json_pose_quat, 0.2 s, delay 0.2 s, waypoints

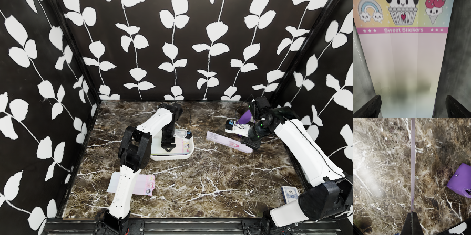R 296 -216 212, 20 15 -97, 91 -41 12, 0. L 387 112 51, -7 2 -100, -100 -1 7, 82. Camera -119 87 878, 64 -2 -77, -1 -100 2
{"right": {"position": [0.296, -0.216, 0.212], "rotation": [0.006, -0.829, -0.545, -0.124], "gripper": 0.000}, "left": {"position": [0.387, 0.112, 0.051], "rotation": [0.019, 0.708, -0.705, -0.032], "gripper": 0.082}}

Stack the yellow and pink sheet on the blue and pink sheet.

{"right": {"position": [0.296, -0.215, 0.212], "rotation": [0.007, -0.827, -0.548, -0.125]}, "left": {"position": [0.387, 0.112, 0.031], "rotation": [0.020, 0.709, -0.704, -0.033]}}
